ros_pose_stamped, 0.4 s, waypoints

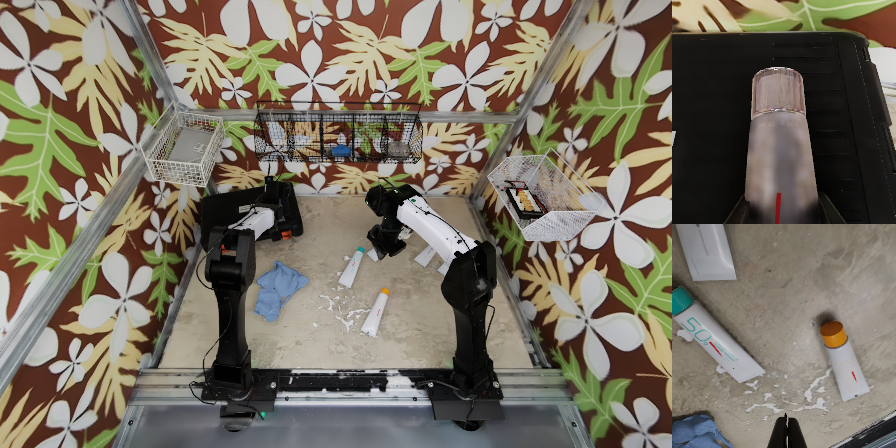R 334 -96 153, -8 8 -99, -79 -61 1, 0. L 593 279 99, 72 19 -66, 25 -97 0, 36. Camera -126 51 886, 63 -1 -78, 0 -100 1
right_pose: {position: {x: 0.3336, y: -0.0964, z: 0.1527}, orientation: {x: -0.897, y: 0.439, z: 0.052, w: 0.019}}
right_gripper: {position: 0.0000}
left_pose: {position: {x: 0.5933, y: 0.2791, z: 0.0993}, orientation: {x: -0.905, y: -0.116, z: -0.407, w: 0.052}}
left_gripper: {position: 0.0363}

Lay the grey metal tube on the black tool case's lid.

right_pose: {position: {x: 0.2748, y: -0.0951, z: 0.1195}, orientation: {x: -0.939, y: 0.342, z: -0.028, w: -0.006}}
right_gripper: {position: 0.0326}
left_pose: {position: {x: 0.5928, y: 0.2795, z: 0.0899}, orientation: {x: -0.903, y: -0.115, z: -0.411, w: 0.054}}
left_gripper: {position: 0.0353}
